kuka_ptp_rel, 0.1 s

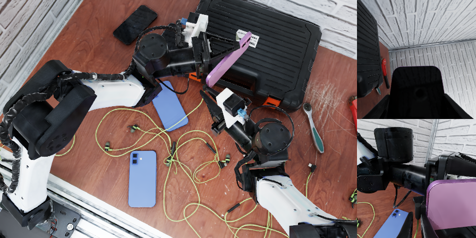R joints 29 119 57 64 -37 -8, 409 40 167, 40 92 2, 91 -40 15, 13. L joints -17 127 73 63 39 -90, 512 25 196, 53 -84 12, -14 5 99, 72. Camera 149 1 758, 28 12 -95, 42 -91 1

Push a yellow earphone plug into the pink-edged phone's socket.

R: PTP_REL {A1 -0.15, A2 0.09, A3 0.11, A4 -0.02, A5 -0.14, A6 0.00}
R: GRIP(12.9)
L: GRIP(30.9)
